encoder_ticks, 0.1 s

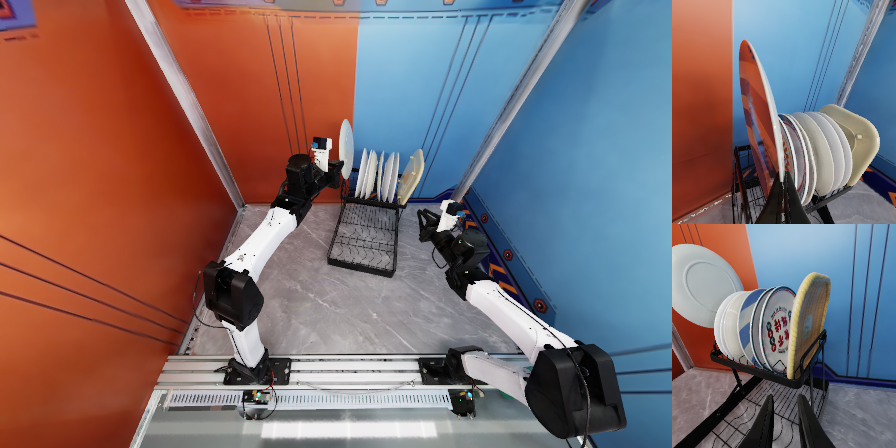R joints 6 70 40 33 -11 8, 403 -230 307, 96 29 5, 29 -95 -14, 20. L joints -22 107 105 3 17 -11, 520 44 419, 79 -62 -1, -61 -77 18, 3. Camera -56 58 795, 65 0 -76, 0 -100 0
2118,2850,2503,2421,1926,2142,20,1801,3269,3238,2079,2243,1920,3

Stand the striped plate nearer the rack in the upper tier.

2118,2850,2503,2421,1926,2142,19,1794,3305,3273,2140,2255,1938,0
